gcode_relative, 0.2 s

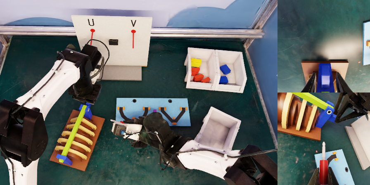R 289 9 82, 52 67 -54, 84 -26 49, 14. L 389 153 82, -1 1 -100, -28 -96 0, 35. Camera -2 -3 859, 48 -4 -88, -2 -100 3

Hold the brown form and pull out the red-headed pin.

T1 G91 G1 X-8.1 Y-0.4 Z-6.0 A1.3 B7.5 C-0.4 S0.0
T2 G91 G1 X-8.2 Y1.5 Z23.1 A-0.1 B-0.1 C0.0 S35.5
